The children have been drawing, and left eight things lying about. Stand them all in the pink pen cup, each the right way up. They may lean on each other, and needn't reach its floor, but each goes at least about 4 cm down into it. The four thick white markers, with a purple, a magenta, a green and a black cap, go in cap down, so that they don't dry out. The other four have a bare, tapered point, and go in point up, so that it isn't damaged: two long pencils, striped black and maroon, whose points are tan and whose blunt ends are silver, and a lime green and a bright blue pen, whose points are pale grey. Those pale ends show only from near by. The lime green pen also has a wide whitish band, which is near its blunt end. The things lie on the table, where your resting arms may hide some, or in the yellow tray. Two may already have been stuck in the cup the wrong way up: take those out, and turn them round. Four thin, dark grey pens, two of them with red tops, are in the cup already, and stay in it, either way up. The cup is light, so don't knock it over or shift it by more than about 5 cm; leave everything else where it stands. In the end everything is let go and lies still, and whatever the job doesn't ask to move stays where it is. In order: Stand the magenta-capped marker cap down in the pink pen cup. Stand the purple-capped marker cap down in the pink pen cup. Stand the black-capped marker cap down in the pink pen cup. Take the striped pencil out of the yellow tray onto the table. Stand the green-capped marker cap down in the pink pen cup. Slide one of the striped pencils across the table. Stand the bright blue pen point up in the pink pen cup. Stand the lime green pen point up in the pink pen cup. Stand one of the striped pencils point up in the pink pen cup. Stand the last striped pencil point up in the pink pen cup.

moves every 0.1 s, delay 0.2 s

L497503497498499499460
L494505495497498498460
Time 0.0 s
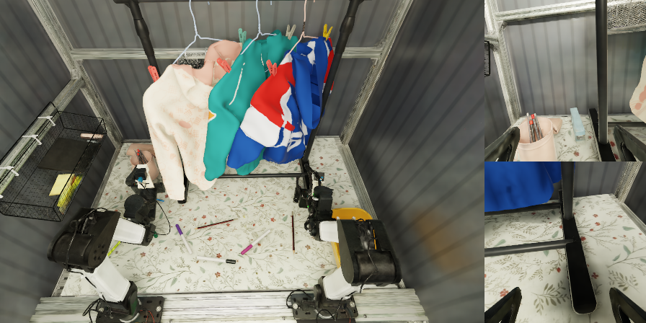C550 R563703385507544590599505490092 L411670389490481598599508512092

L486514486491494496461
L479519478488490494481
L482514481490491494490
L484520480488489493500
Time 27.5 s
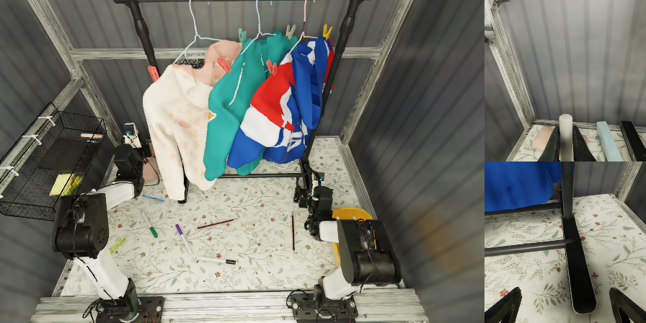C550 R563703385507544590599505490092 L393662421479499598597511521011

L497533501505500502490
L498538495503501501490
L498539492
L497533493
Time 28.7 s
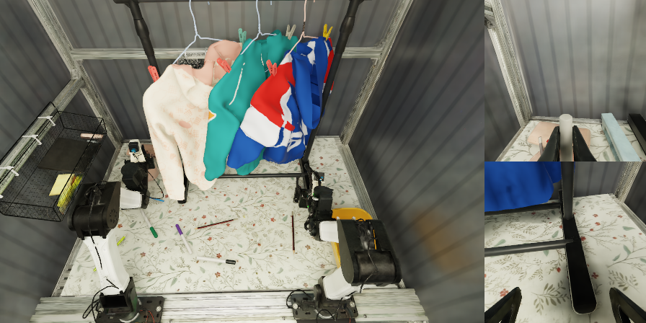C550 R563703385507544590599505490092 L390678421479491597597510522011

L499525495
L500523495
L500520496
L500516497
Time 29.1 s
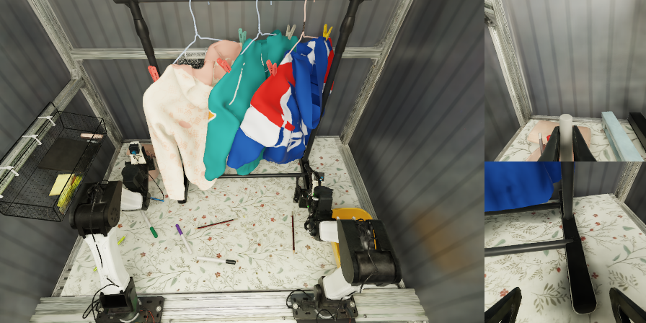C550 R563703385507544590599505490092 L390681420479490597597510522011

L500516497
L500517497
L500517497
L500515498
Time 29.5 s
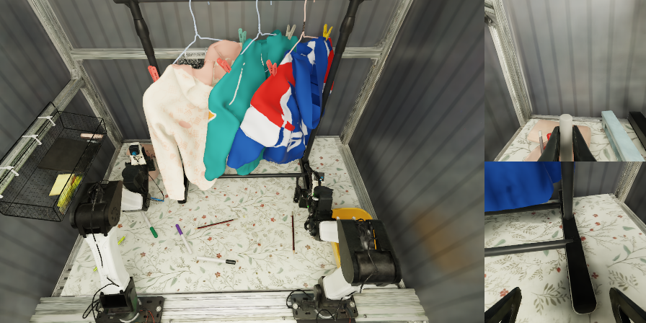C550 R563703385507544590599505490092 L390681420479489597597510522011

L500509499
L500502499
hold
hold
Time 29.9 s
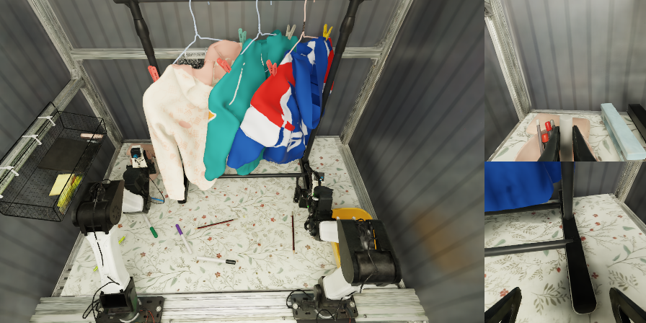C550 R563703385507544590599505490092 L390685420480492598597511521011

hold
hold
L500500500500500500514
L500500500500500500514
L500500500500500500512
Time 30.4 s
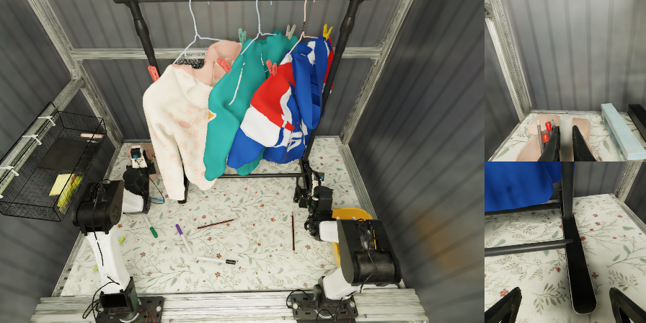C550 R563703385507544590599505490092 L390685419480491598597511521011

hold
hold
hold
L501498495
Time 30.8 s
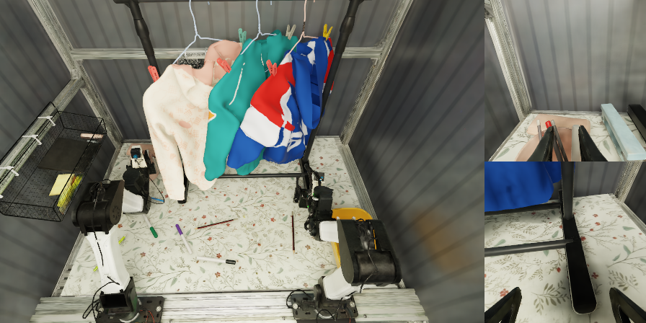C550 R563703385507544590599505490092 L390685419480491598597511521023

L502496490
L505488478499500501511
L507475469500501502511
L509465466501501503506
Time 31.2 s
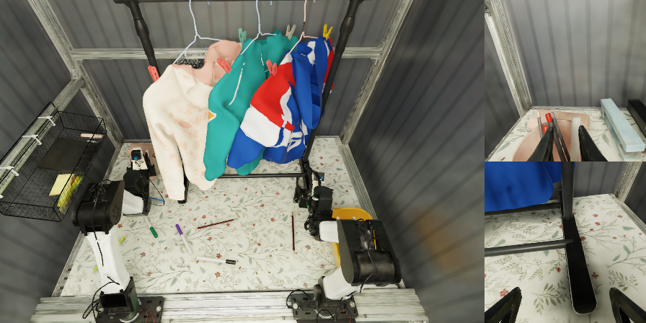C550 R563703385507544590599505490092 L390688417480494598597512521026

L511462465497505507500
L513468464491508511500
L512481474490508510500
L510489478487508512500
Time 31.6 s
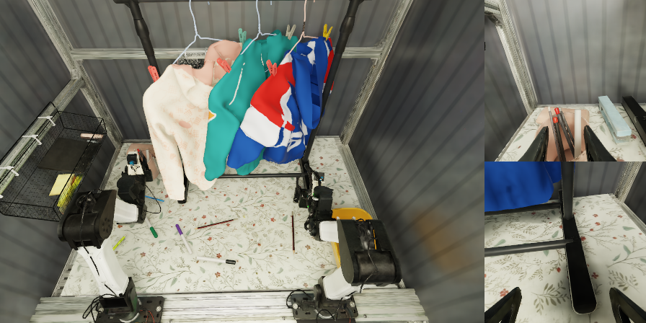C550 R563703385507544590599505490092 L392680406481495598597516519033

L509501478483510514500
L509506472479511517500
L509501470480513518500
L511503470480514518500
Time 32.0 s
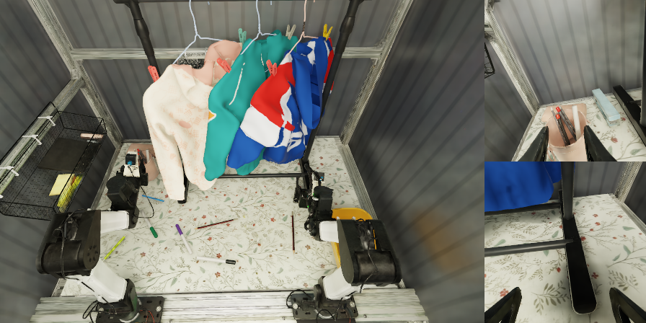C550 R563703385507544590599505490092 L394674398490503599595529509033

L511510469478515518500
L511515468477516518500
L511514467478517518500
L512509467480518518500
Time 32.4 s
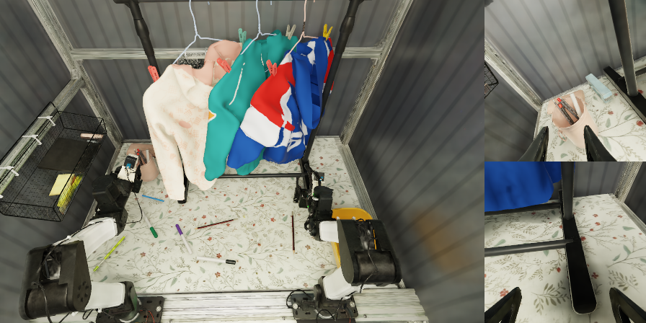C550 R563703385507544590599505490092 L395671389499517599588546493033

L514504467482519518500
L516502466483519518500
L518502465484520518500
L521504465484520518500
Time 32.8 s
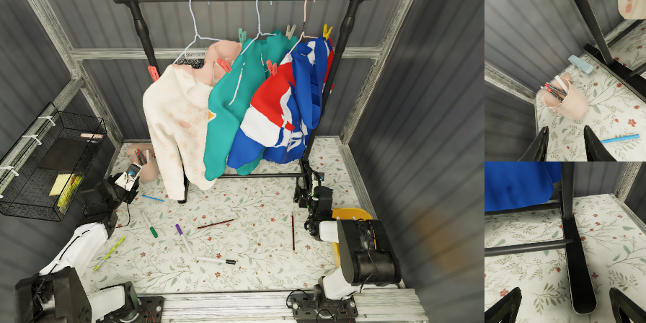C550 R563703385507544590599505490092 L397674379509536593576558471033

L523504465484520517500
L526504465484520517500
L528503465485520517500
L530504465486521517500
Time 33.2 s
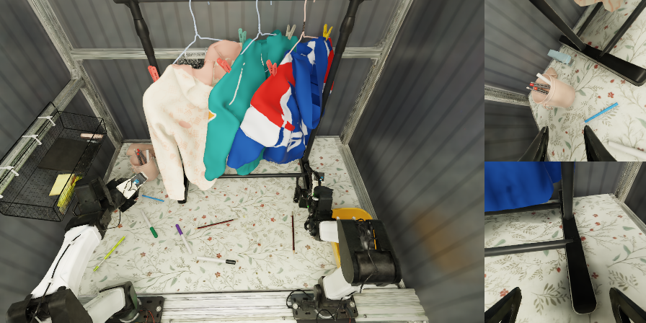C550 R563703385507544590599505490092 L401675371516551585558564450033

L529505464486520518500
L527507465486519518500
L526507466487519519500
L524509467488518519500
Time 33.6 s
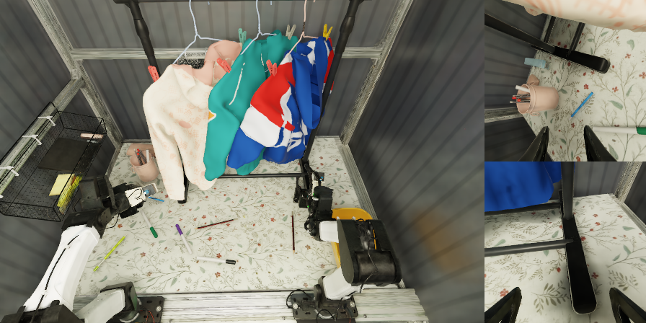C550 R563703385507544590599505490092 L410677363524564573534564432033

L523510468488518519500
L521511469489517519500
L519511471489517519500
L518514472490517518500
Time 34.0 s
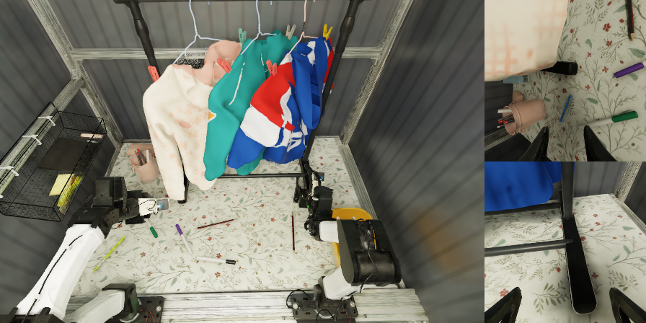C550 R563703385507544590599505490092 L419681355525577559507559420033

L516515472489517518500
L515516472490518518500
L514516472490518519500
L513516473490518518500
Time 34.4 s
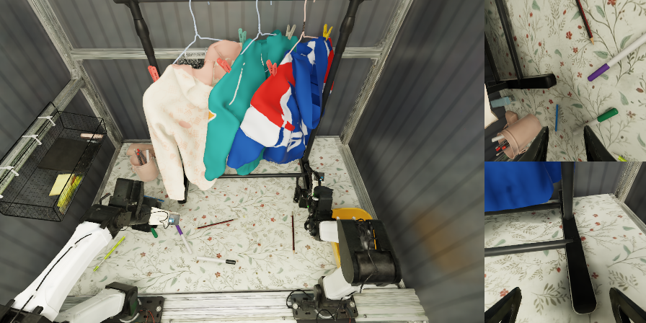C550 R563703385507544590599505490092 L427687348522586546481550416033

L512516474490518518500
L511516476491518518500
L510515477491519517500
L510514479491519517500
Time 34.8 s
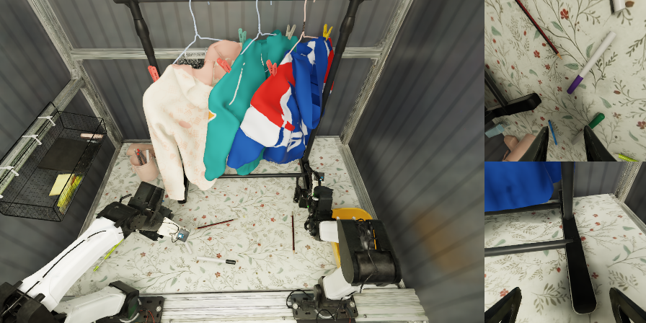C550 R563703385507544590599505490092 L434694341516593533456537418033

L510514481491519517500
L505507486494514513500
L504505488494513511500
L503503490495512510500
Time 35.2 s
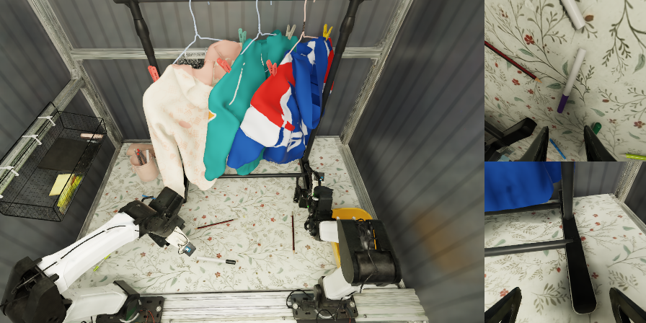C550 R563703385507544590599505490092 L439701336507597522435521427033

L505505490494512511500
L503502490495509509500
L501500491495508508500
L500498491496507507500
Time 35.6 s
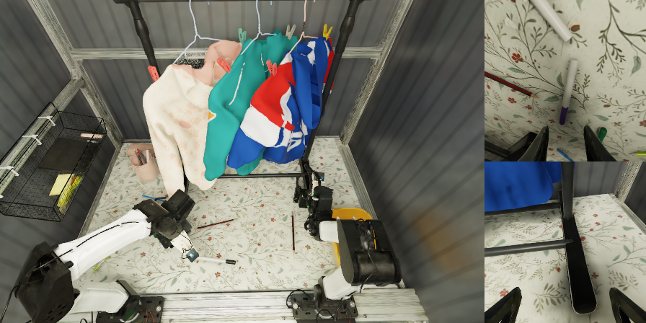C550 R563703385507544590599505490092 L442705334501598518425513435033

L501500491495508508500
L500501490495508508500
L500500490495507508500
L500500490495507508500
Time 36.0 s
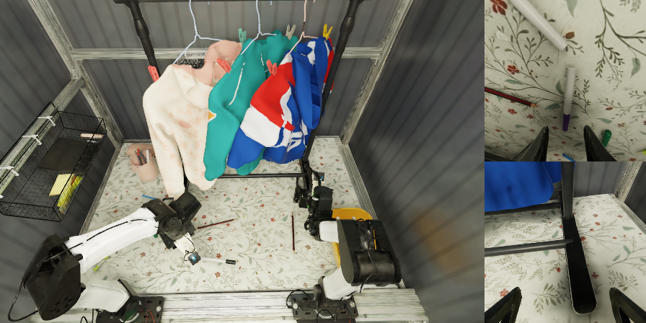C550 R563703385507544590599505490092 L444707334498599515420507440033

L499497491496505506500
L496495492497504505500
L494494492498502504500
L494493492498502504500
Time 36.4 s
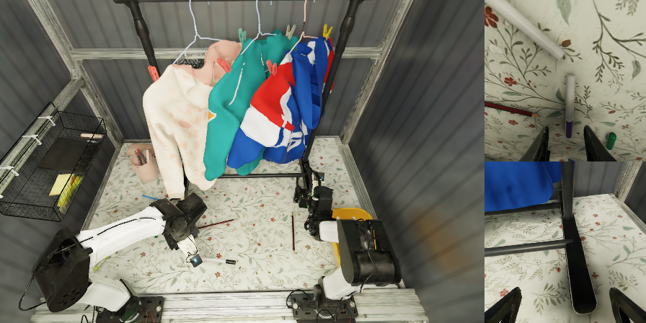C550 R563703385507544590599505490092 L445709333495599513417503445033

L495493492498501504500
L495493492497501504500
L495494493498501503500
L495496495498500502500
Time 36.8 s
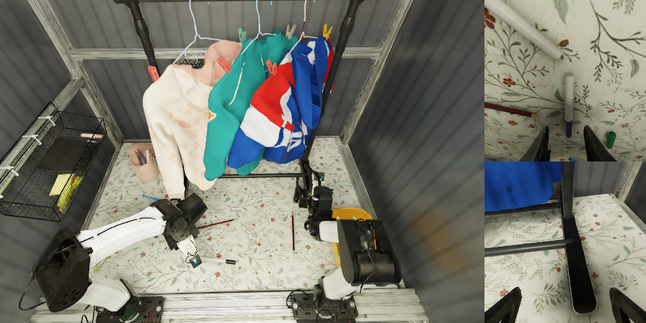C550 R563703385507544590599505490092 L445708333494599513416502446033

L496498495
L498498497
L500498499
L501498501
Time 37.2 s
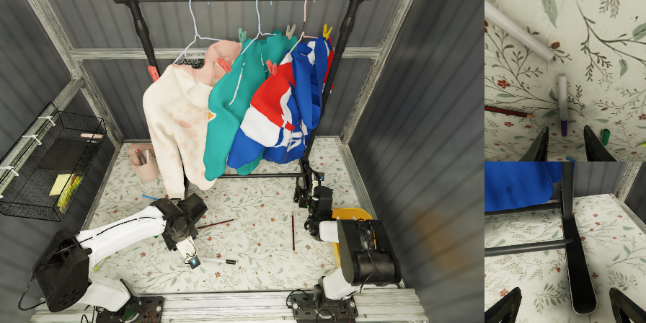C550 R563703385507544590599505490092 L444707331491599511416498446033

L501498501
L501499501
hold
hold
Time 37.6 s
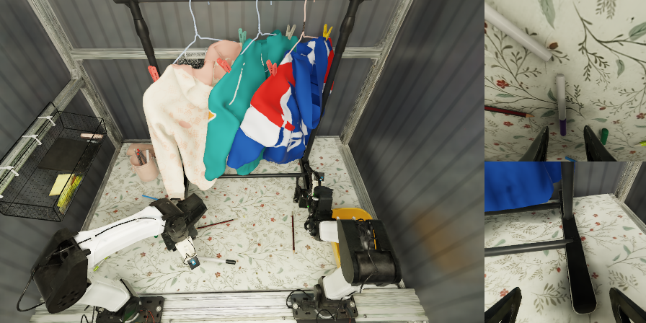C550 R563703385507544590599505490092 L444707331491599511416498446033

hold
L504512500
L507522499
L508529498500499500500
L505533496
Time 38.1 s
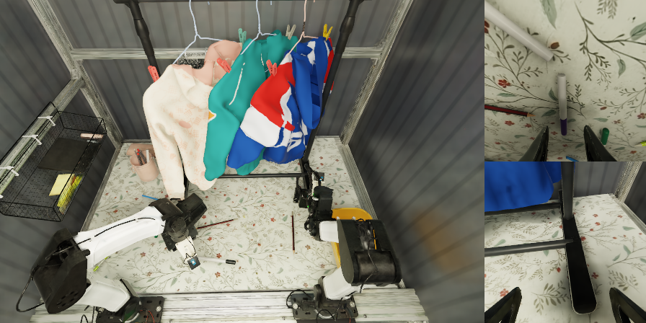C550 R563703385507544590599505490092 L444707331492599512416500447033

L504530497499497502500
L503522499
L501520499
L498519498
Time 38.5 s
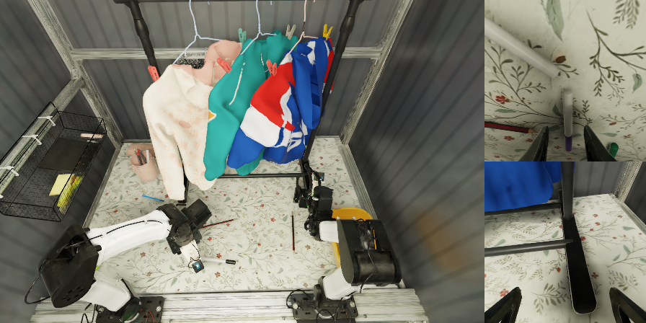C550 R563703385507544590599505490092 L447714331492599512415499447033

L496520497
L496520497
L497518497
L496518497
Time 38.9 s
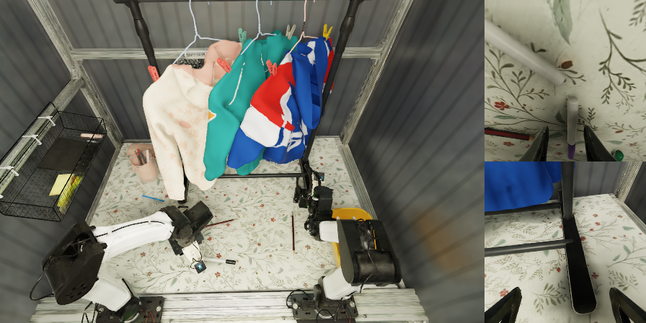C550 R563703385507544590599505490092 L447716331493599513416501446033

L496519496
L495517496
L496514496
L496511496
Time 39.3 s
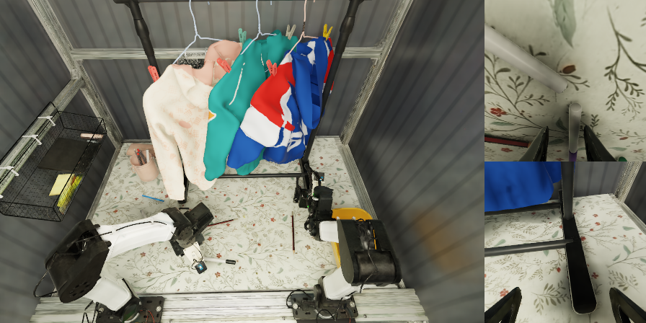C550 R563703385507544590599505490092 L448719331493599513416501446033

L495511496
L495511495
L495511495498499502500
L495509495
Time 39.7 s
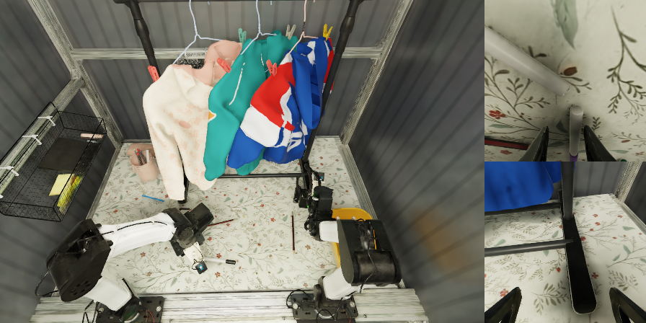C550 R563703385507544590599505490092 L448720331493599513416501446033

L497505497
hold
hold
hold
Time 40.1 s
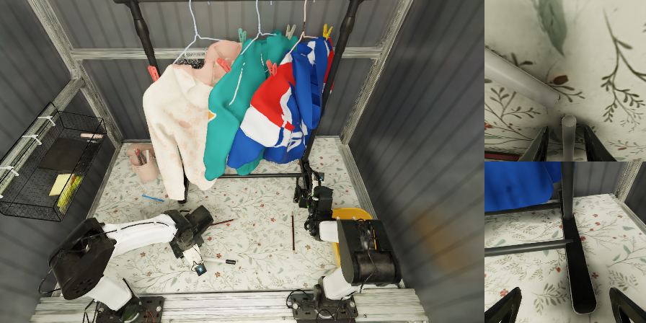C550 R563703385507544590599505490092 L447722330491599511416499445033

hold
L499501500500500500467
L500501500500500500467
L500500500500500500486
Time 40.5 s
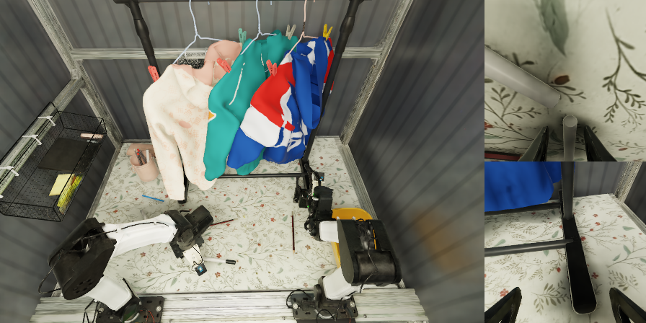C550 R563703385507544590599505490092 L447722330491599511417499445024

L500500500500500500490
L500500500500500500490
L500500500500500500490
L501492500
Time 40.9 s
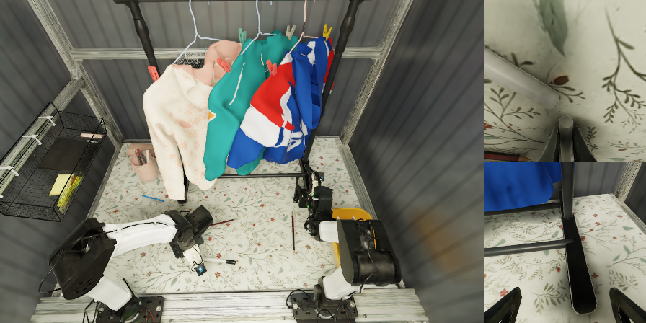C550 R563703385507544590599505490092 L447722330491599511417499445011

L501484500
L496467503502497497490
L493450506504494494490
L486449511508488489490
L480457513509483486490
L474473513508481485490
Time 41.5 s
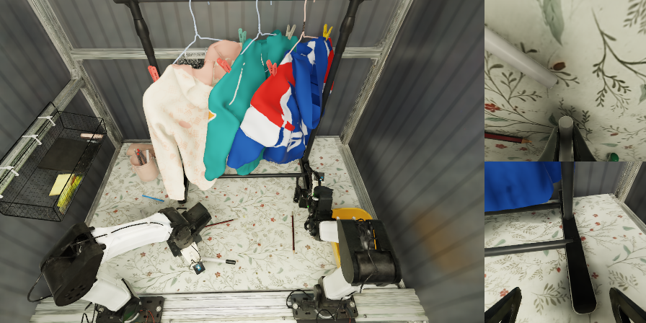C550 R563703385507544590599505490092 L445715331493599514418502443011

L474485511507481485490
L476491513508481484490
L480490518510482482490
L483489523512482481490
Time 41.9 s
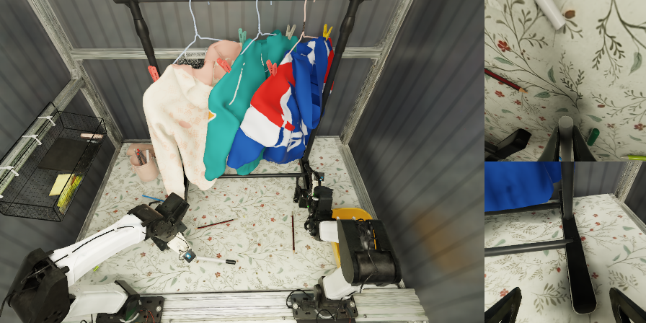C550 R563703385507544590599505490092 L436707335502598522433517428011

L484488526513482481490
L484489526514482481490
L483488527514482480490
L482487528515482480490
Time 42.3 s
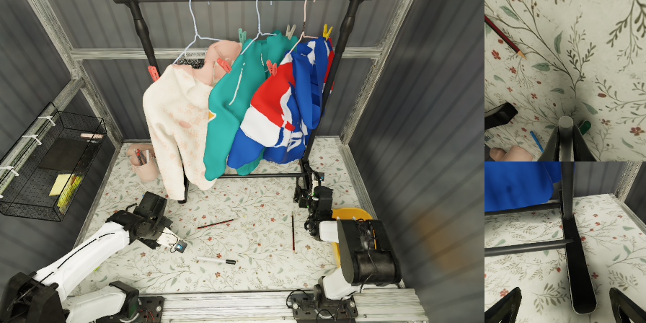C550 R563703385507544590599505490092 L427706339510595531454532417011

L482485529516483480490
L483483529517483480490
L482481529517483480490
L482477530518483480490
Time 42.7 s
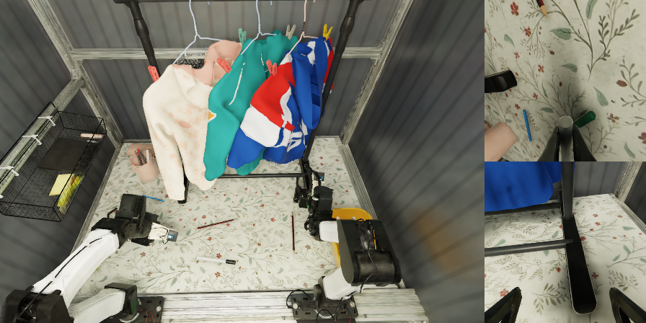C550 R563703385507544590599505490092 L418707345515589542479545413011

L482475530518483480490
L484472530518483481490
L485469531518483481490
L487466533517483481490
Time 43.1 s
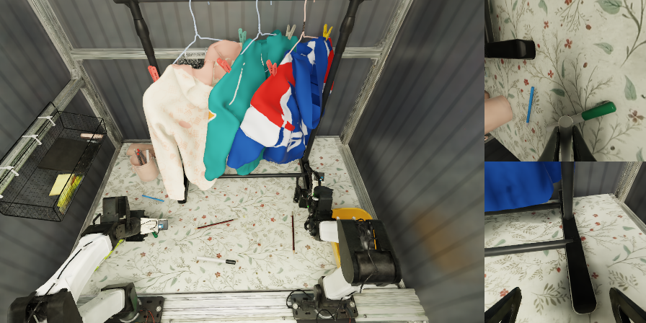C550 R563703385507544590599505490092 L410705350519581555506555417011

L487464533516482480490
L489463534515482480490
L488458536516481480490
L488453540517480480490
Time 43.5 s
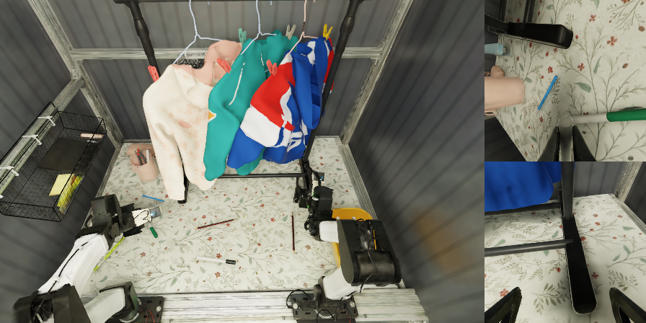C550 R563703385507544590599505490092 L405701357519572566532559426011

L487448543518480481490
L487444545518479481490
L487443545517479481490
L487443544517478481490
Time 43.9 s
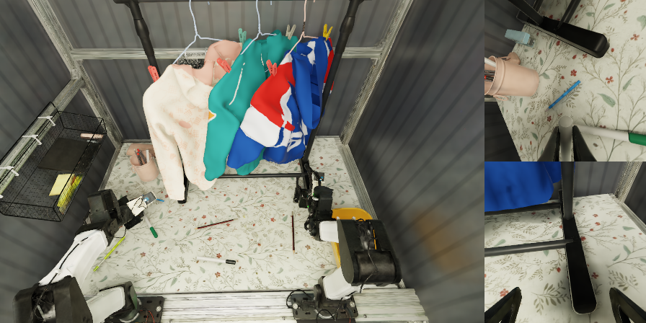C550 R563703385507544590599505490092 L402695365518564575556555439011

L487444544516478481490
L489444543516478481490
L489443543516478481490
L488442543517478481490
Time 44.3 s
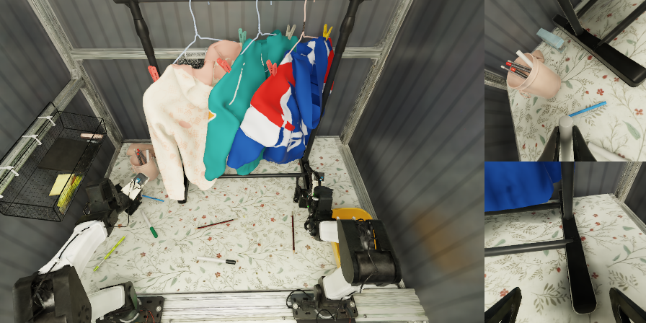C550 R563703385507544590599505490092 L399686375512556582577547457011

L488442542517477481490
L487443541517477481490
L488442540517477481490
L487442540517477481490
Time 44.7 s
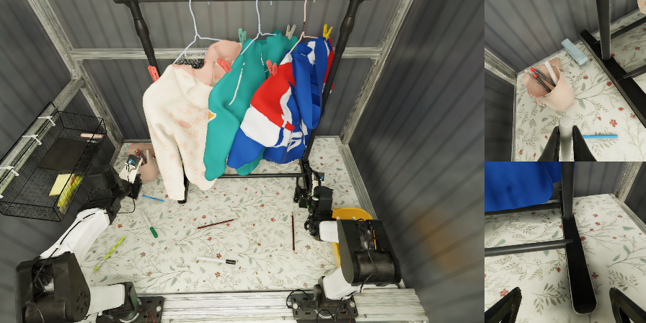C550 R563703385507544590599505490092 L397678386503549587591534477011

L487443539517477481490
L489452528515483486490
L491462517513489492490
L493469508511493496490
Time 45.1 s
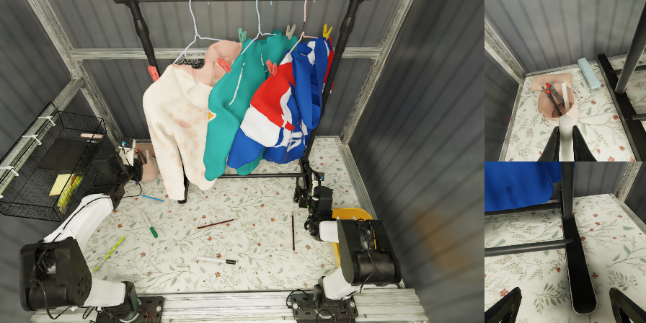C550 R563703385507544590599505490092 L396669396494544590598517498011

L495471507510496499490
L496471508510497500490
L497471508510498501490
L498472507509499501490
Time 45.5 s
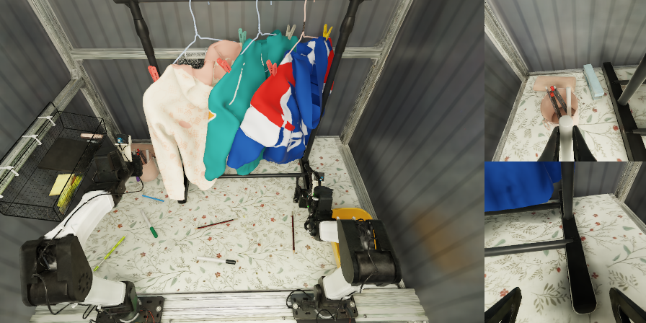C550 R563703385507544590599505490092 L394667398490542590599512506011

L499479505507500501490
L500488502504500501490
L500495500
L500498499
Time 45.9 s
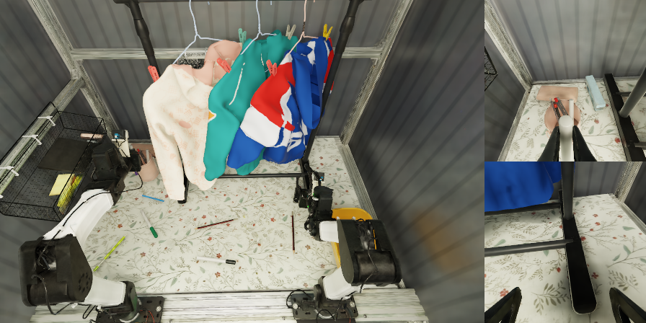C550 R563703385507544590599505490092 L394661400488535593599512508011

L500499499
L501499499
hold
hold
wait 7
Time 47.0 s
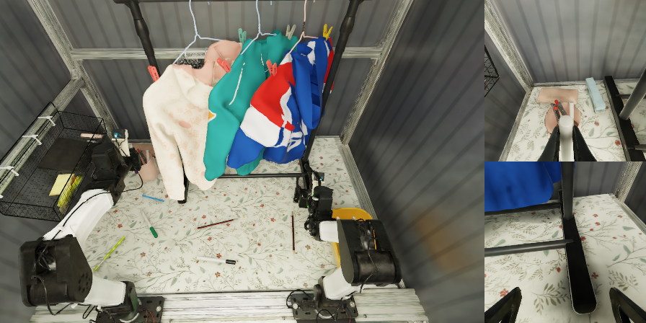C550 R563703385507544590599505490092 L394660400488534593599512508011

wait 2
L499500510
L498499520
L497499534
L496507543
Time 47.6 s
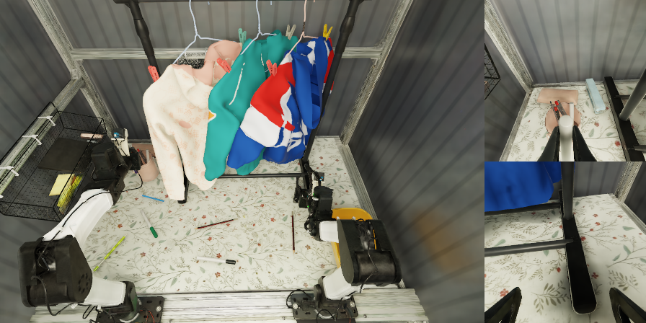C550 R563703385507544590599505490092 L394659401488533594599512508011

L496514544496500499490
L495521542495500499490
L494525541496500499490
L494537528496500499490
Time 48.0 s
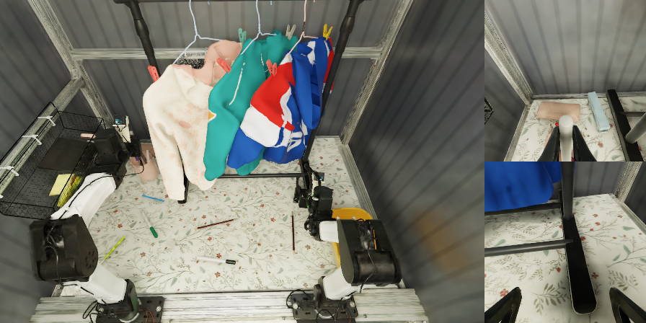C550 R563703385507544590599505490092 L393655413488531594599512509011

L494547515496500499490
L494551503497500499490
L495553498
L494554497
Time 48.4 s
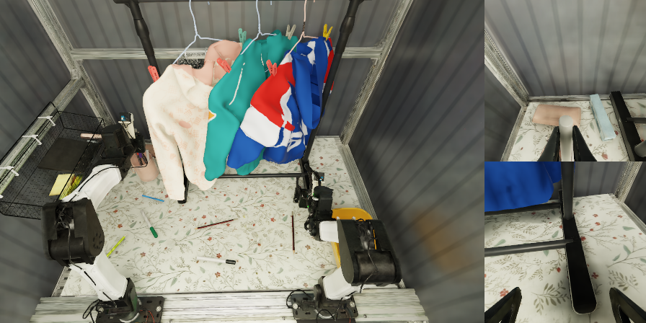C550 R563703385507544590599505490092 L392662421488534593599512508011

L493550497
L492541498
L492534498
L493531498
